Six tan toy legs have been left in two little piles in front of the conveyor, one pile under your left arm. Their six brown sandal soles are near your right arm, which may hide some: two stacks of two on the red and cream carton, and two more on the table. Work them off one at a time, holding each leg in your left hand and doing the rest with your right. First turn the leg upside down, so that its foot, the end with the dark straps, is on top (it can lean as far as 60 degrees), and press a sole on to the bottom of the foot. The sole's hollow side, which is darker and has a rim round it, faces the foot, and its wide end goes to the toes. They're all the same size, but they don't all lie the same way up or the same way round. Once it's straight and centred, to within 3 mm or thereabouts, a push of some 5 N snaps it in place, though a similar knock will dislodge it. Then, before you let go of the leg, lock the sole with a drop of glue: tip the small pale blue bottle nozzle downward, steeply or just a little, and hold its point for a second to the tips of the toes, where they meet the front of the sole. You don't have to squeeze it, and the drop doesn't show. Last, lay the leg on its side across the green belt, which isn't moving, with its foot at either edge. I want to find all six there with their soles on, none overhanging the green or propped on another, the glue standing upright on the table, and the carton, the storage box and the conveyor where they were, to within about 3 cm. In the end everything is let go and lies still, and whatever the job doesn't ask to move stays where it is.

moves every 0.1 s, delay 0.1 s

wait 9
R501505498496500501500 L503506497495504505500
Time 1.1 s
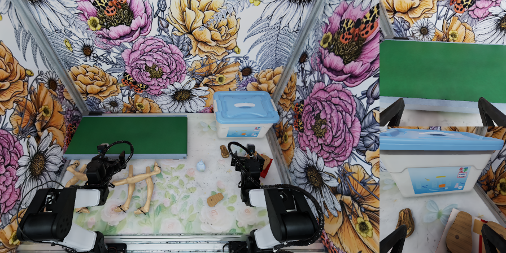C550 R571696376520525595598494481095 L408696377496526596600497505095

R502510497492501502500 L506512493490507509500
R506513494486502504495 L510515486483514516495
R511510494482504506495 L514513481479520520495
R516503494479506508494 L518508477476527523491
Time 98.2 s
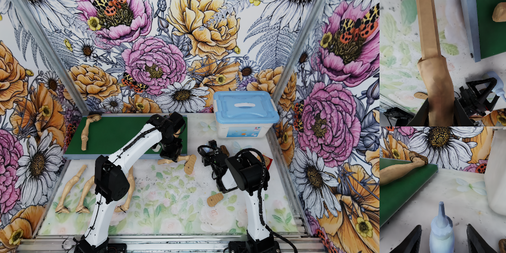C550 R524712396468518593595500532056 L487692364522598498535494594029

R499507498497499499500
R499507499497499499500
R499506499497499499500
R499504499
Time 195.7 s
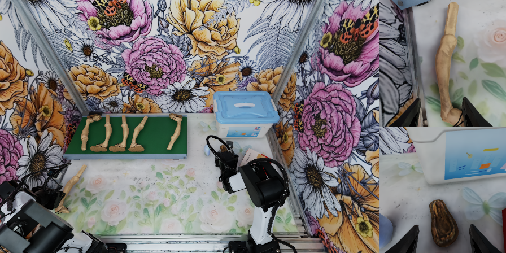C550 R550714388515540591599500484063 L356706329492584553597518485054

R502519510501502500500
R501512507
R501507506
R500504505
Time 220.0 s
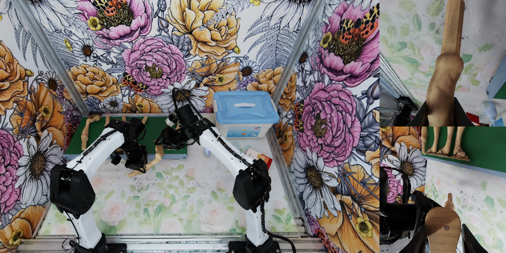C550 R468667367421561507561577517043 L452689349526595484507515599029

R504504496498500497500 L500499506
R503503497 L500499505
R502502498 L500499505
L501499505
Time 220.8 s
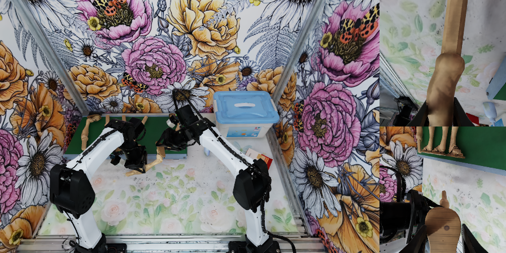C550 R470669366423564506564575516043 L452689349525595484506515599029

R498498499 L502499504
R498499498 L501500503
R498499498 L501500503
R498500498 L501500502
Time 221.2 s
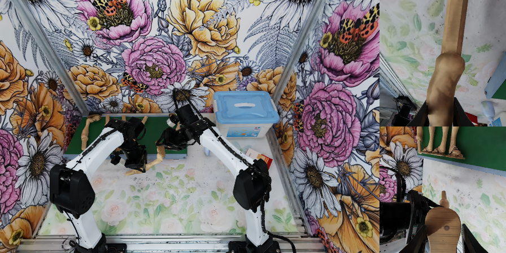C550 R470668367423564507564575516043 L452689349526595485505514599029

R498500498
R499500498
R499500498
R499500498
R499500498
R499500498
R501499498
R502498498
R506493502
R509487505501500502500
R513480508504502505500 L501498501501500500490
R514477509506504507500 L499496498500500500490
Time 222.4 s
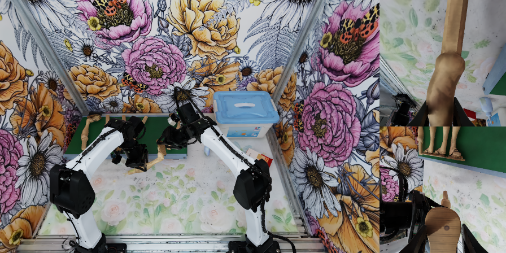C550 R471666368423563508564576516043 L453688350529595487506512599029

R519478504507505508500 L499494496500500500490
R522480499506506508500 L499492496
R519485497505505506500 L497494494
R515489497503504505500 L493497494499498503490
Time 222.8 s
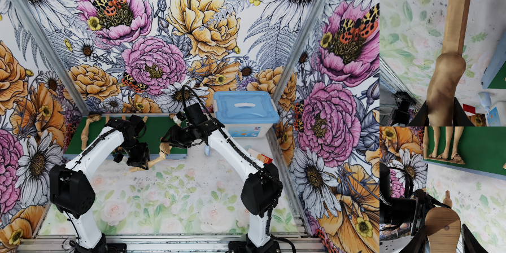C550 R476663367420559513560578516043 L456687351532594488508510599029

R510492499502503503500 L489500493498497504490
R508494501501502502500 L487501494498496505490
R507494501 L487501494498496505490
R507494501 L487501494498496505490
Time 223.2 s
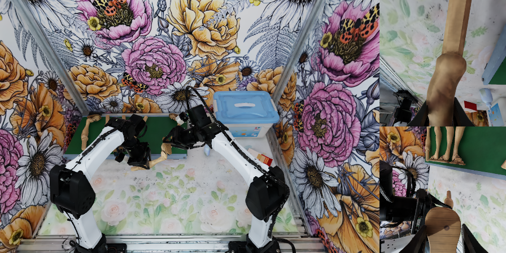C550 R478662366419557515559579516043 L457686351533594489509509599029

R507494501 L486501494498496505490
R507494501 L487501494498496505490
R505494500 L487501494498496505490
R505496500 L487502494497496505490
R505496501 L487503494497496505490
R505496501 L487503494497496505490
R505496501 L487503494497496505490
R505496501 L487503494497496505490
R505496501 L487503494497496505490
R505496501 L487503494497496505490
R505496501 L487503494497496505490
R505496501 L487503494497496505490
R505496501 L487503494497496505490
R507495500 L487503494497496505490
R509494500 L487503494497496505490
R511492501 L488503494497496505490
R512490502 L487503494497496505490
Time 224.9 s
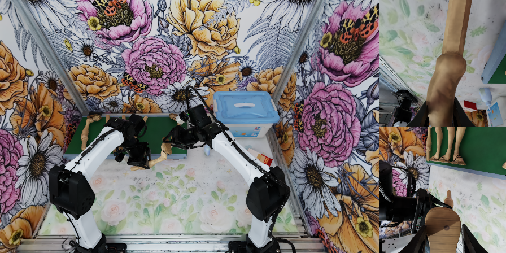C550 R478661366419557515558579517043 L457685351533594489509508599029

R512490502 L487503494497496505490
R511490502 L487504494497496506490
R511491502 L487504494497496506490
R510491502 L487504494496496506490
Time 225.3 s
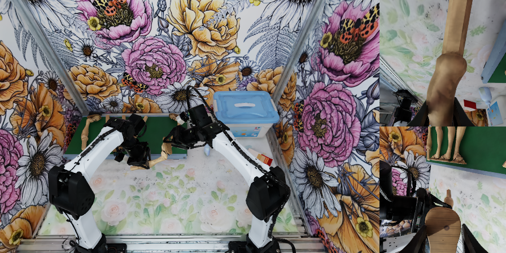C550 R478661366419556514558580516043 L457685351534594490509508599029

R510490502 L487504494496496506490
R510490502 L487504494496496506490
R510490502 L487504494496496506490
R510490502 L487504494497496506490
R510490502 L487504494497496506490
R510490502 L487504494496496506490
R510490502 L487504494496496506490
R510490502 L487504494496496506490
R510490502 L487504494496496506490
R507488504502502502500 L487504494497496506490
R505487505502501503500 L487504494497496506490
R502485508502501505500 L487504494496496506490
R498484510502501507500 L487504494496496506490
R495485512502500507500 L487505494496496506490
R493486514503500508500 L487505494496496506490
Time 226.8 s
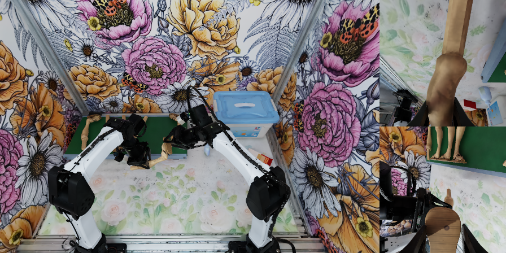C550 R478661366418556513557581515043 L457685351534594490509508599029

R492486515503499508500 L487505494496496506490
R493487514503499507500 L488505494496497506490
R494487513504499506500 L490505494497498505490
R496486512505500506500 L492505494497499504490
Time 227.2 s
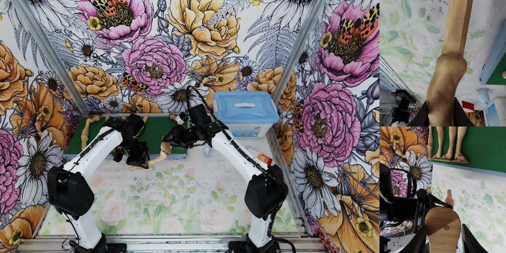C550 R477662367417555512556582513043 L456685351532594490506508599029

R497485511505500506500 L494504495498500503490
R498484512506501505500 L495504496498500503490
R498485512506501505500 L495504496498500503490
R498485512506501505500 L495504496498500503490
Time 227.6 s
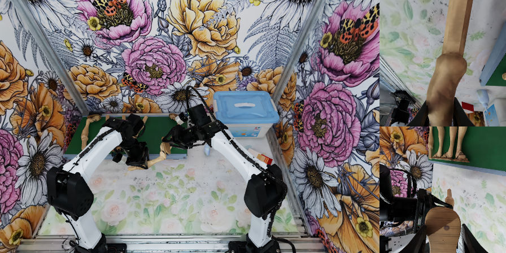C550 R476662367417554511555583512043 L455685351532594490506508599029

R498485512506501505500 L495504496498500503490
R498485512506501505500 L495504496498500503490
R498485512506501505500 L495505496498500503490
R498485512506501505500 L495505496498500503490
R498485512506501505500 L495505496498500503490
R498485513506501505500 L496505497498500503490
R499485513507501505500 L496505497498500503490
R499485513507501505504 L496505497498500503490
R499485513507501505500 L496505497498500503490
R499486512506501504500 L496505497498500503490
R499486512506501504500 L496505497498501503490
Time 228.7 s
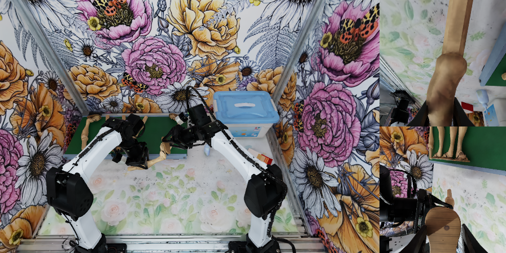C550 R476662367416554511555583512043 L455685351532594491505508600029

R499487511506501504500 L496505497498501503490
R499487510505501504500 L496505497498501502490
R500487509505501503500 L496505496497501502490
R499488507505500503500 L497505495497501502490
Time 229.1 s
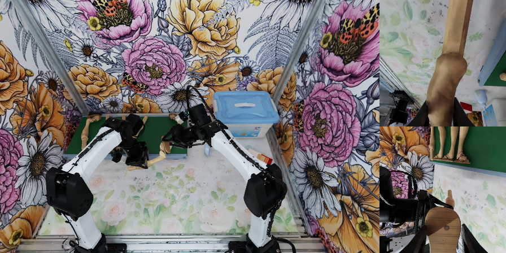C550 R477661368415552511553584513043 L453685352530595492502508600029

R497494504504500501500 L509501492497506497490
R497501502503500500500 L521499488497510494490
R497502503503501499500 L521498488497510493490
R498502503503501499500 L517497492498508492490
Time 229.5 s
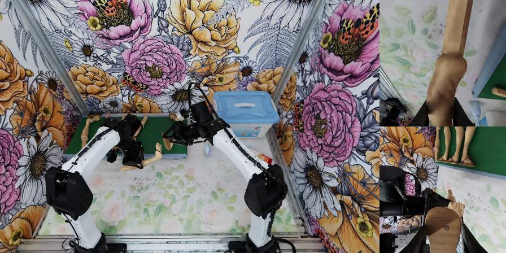C550 R477657369414549512551585515043 L450687352523597491499509600029

R499504503 L512496495499505493490
R500505502 L508496498499503494490
R500505501 L505497499499501496490
R500506500 L503498500
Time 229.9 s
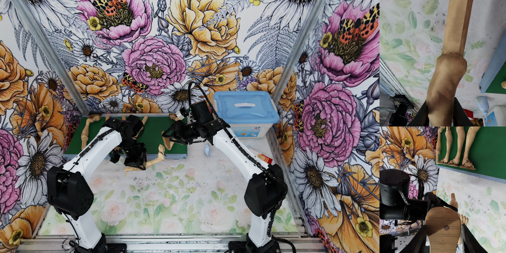C550 R477657370414549514551585516043 L453687350528595488505511599029

R500505499 L501498501
R501504499 L500498502
R501502499 L500499502
L500499502
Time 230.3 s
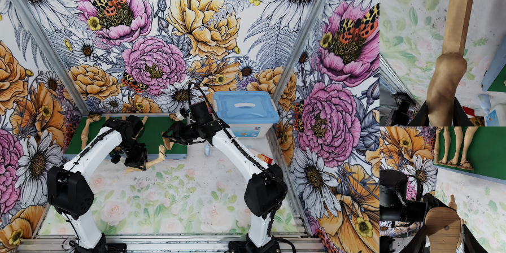C550 R477658370414550514552584516043 L453686350529595488505511599029

L500499502
L500499502
hold
hold
hold
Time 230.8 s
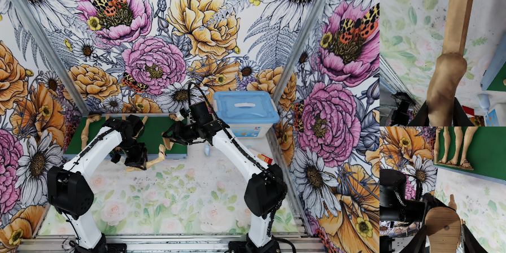C550 R477658370414550514552584516043 L453686351530595488505511599029

R503488503503501500500 L494501497499499503490
R506476506506502500500 L488502494497499505490
R508466508509503499500 L484503491496498507490
R509457509511503500500 L482503490495498508490
R510456508511504500500 L480503490495497509490
R512459506510504499500 L480502490495497510490
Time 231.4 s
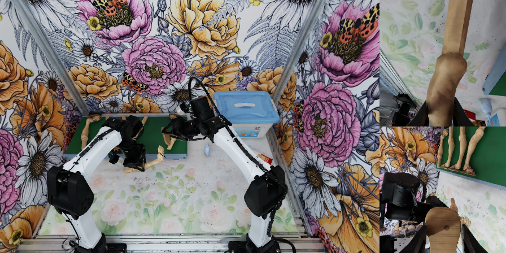C550 R477650371415549519552583522043 L451686349526595486504514599029

R513466506509504500500 L479504489495497510490
R513470507508504501500 L478506489494497511490
R511480506505504501500 L482505492495498509490
R509485505504503500500 L486505493496498507490
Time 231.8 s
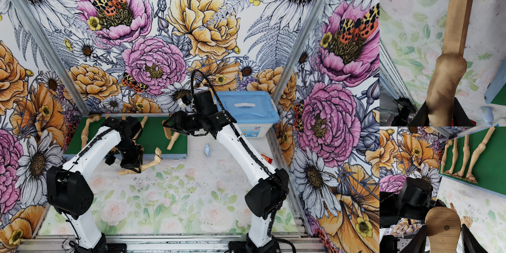C550 R479643373415547524552581527043 L447687347520596483501518598029

R507486503503502501500 L490504494497499505490
R506486502503502501500 L492503495498499504490
R503493500501501500500 L500499499500499500490
R500500498498500499500 L507496503503500496490
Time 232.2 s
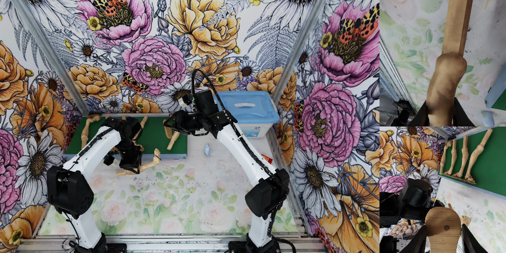C550 R479643373416548525553580527043 L446687346518597482500519598029

R497508495496499498500 L514492506505501492490
R494514493494498497500 L521488510507501488490
R507530480492499497500 L528483513510502484490
R519545466489500496500 L532477516513503482490
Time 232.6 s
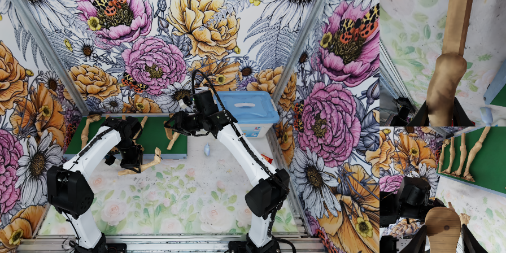C550 R480645372417550524555580525043 L448687348522596483501517599029

R517538469491500497500 L526480512511503485490
R508510485 L519482509509503489490
R498491500503499504500 L512485505508502493490
R497493502502499503500 L508486504507502494490
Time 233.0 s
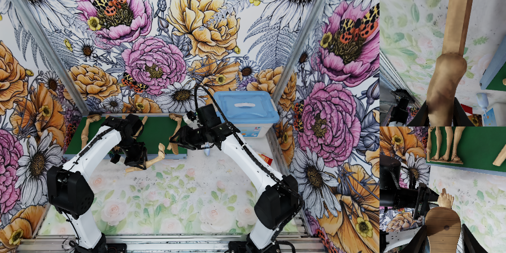C550 R485656363419556518559579517043 L454685351531594487503512599029

R497496500 L507487503506502495490
R498497500 L506487502506502496490
R498497500 L505488501506502496490
R498498500 L504491501504501497490
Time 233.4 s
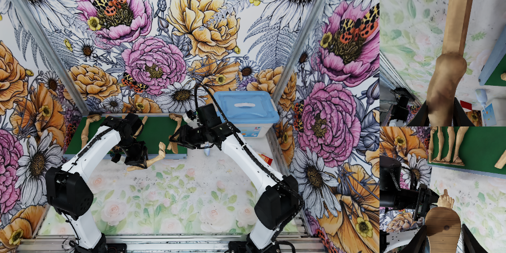C550 R485655363419555519558579518043 L455683351534594490504509600029

R499499500 L502496501
L501501501
L500503501
L500503501
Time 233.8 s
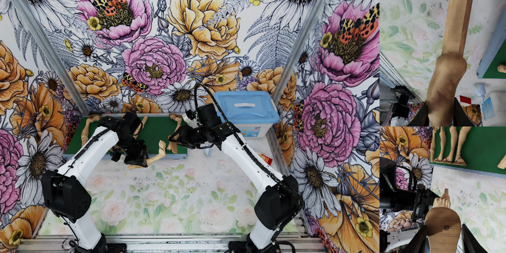C550 R484655363418554518557580519043 L456681351536593493505506600029

L500503501
L500503500
L500503500
L500503500
L500503500
L500503500
L500503500
R498500503502499500500 L500503500
R495499505504498501500 L500502500
R493501506504498501500
R492503507503497500500
R493504505502498500500
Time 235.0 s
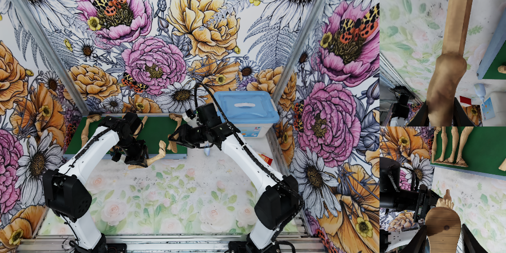C550 R484654364417553519556580520043 L456681351536593492505506600029

R494504504
R495503501
R496502501
R496503501
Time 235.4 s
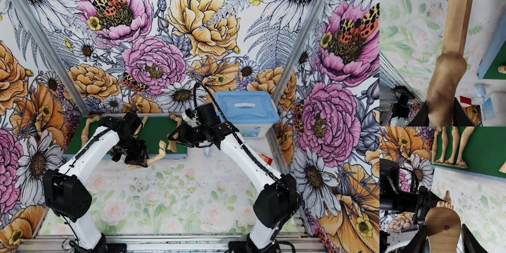C550 R483655365417553519556580521043 L456681351536593492505506600029

R496503501
R496503501
R497503501
hold
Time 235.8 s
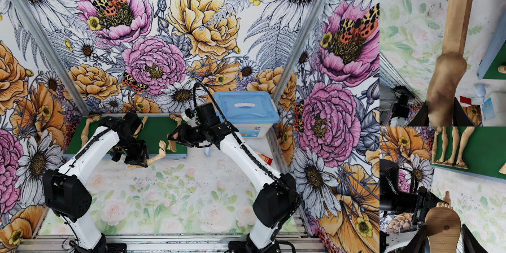C550 R483655365417553519556580521043 L456681351536593492505506600029

hold
R499498499
R499498499
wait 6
R500500501
R499500501
R496502501
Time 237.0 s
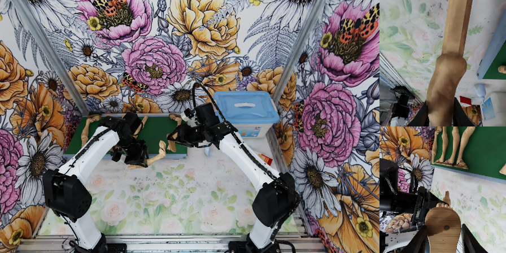C550 R482655366417553519556580522043 L456681351536593492505506600029

R494504502
R492508502499500501500
R492510503
R493511501
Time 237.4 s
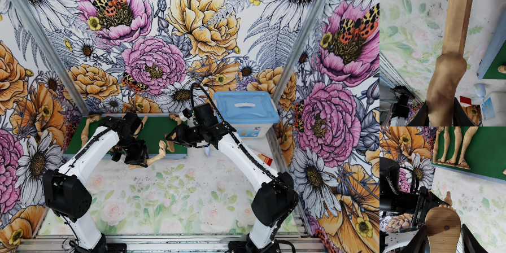C550 R480655365416552518555580524043 L456681351536593492505506600029

R494514499497501499500
R496517498496501498500
R498518499496501498500
R500517500496502498500
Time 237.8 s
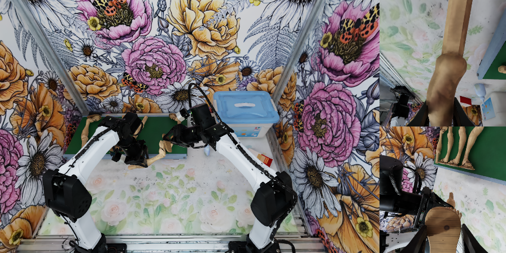C550 R478655365415550518553581526043 L456681351536593492505506600029

R501517501496502497500
R502515501496502497500
R502515501496502497500
R502514501496502498500
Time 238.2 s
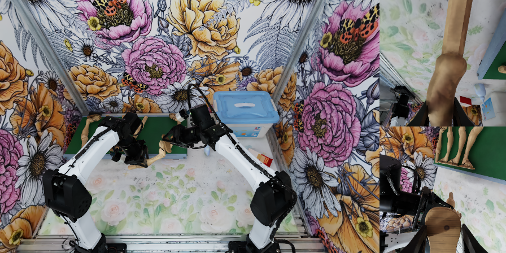C550 R477656365415550517553581525043 L456681351536593492505506600029

R502513501496502498500
R503513501497502498500
R502511501497502498500
R502509501498502498500
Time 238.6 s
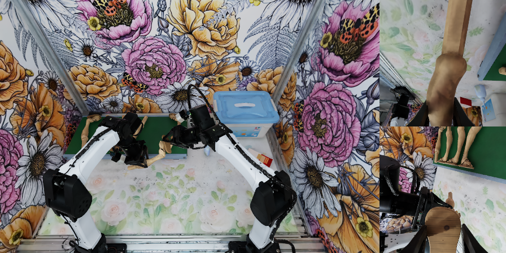C550 R478657365416551517554581524043 L455682351535593491504508600029

R502506500 L502498502
R501502500 L502498502
L502499502
R500497499 L501499501
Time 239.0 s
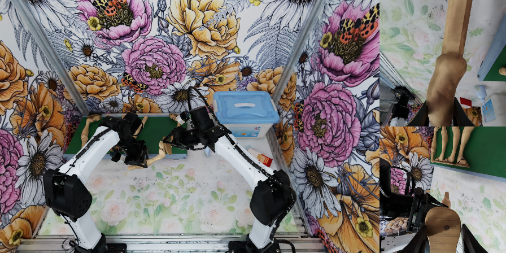C550 R478660365417553518555580521043 L455682351535593492504507600029

R500497499
R500497499
R500497499
R500497499
R500497499
R500497499
R500497499
R499498500
R498498500
R497499500
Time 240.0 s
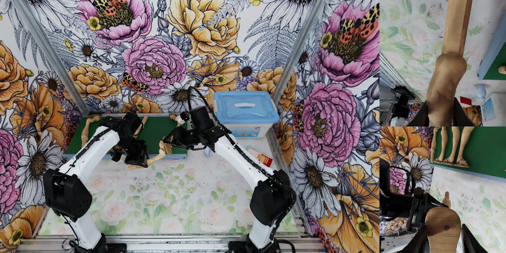C550 R478660365417553518556580521043 L456682351536593492505507600029

R495501500
R494503500
R493505499
R493505499
R493506499
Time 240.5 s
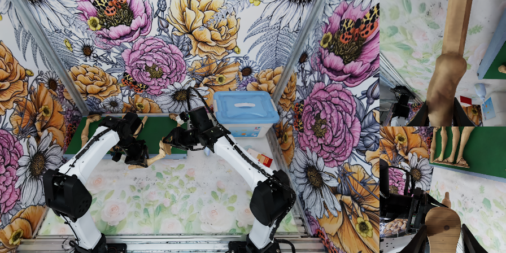C550 R477660365417553518556580521043 L456681351536593492505506600029

R495505499
R495504499
R495504499
R495504499
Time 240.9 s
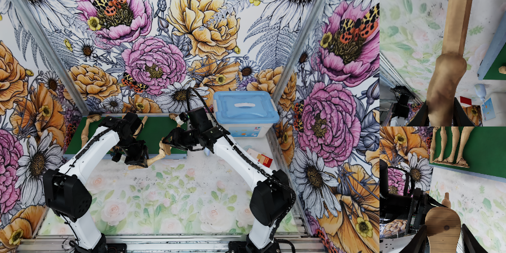C550 R477660365417553519556580521043 L456682351536593492505507600029

R495504499
R496503499
R497503498
R497503498
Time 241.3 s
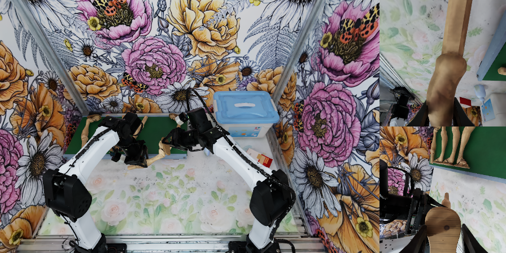C550 R476661365417552519556580521043 L455682351535593492504507600029

R498502498 L502499500
R498501498 L502498500
R498501498 L503498500
R498501498 L503498500
R499501499 L502498500
R499501499 L502498500
R499501499 L502498500
R499501499 L502499500
R499501499 L502499500
L502499500
L502499501
L502498501
R498506496497498499500 L507495503502501497490
R496511493496497498500 L513491505504502494490
R495517490494496497500 L519486507506503490490
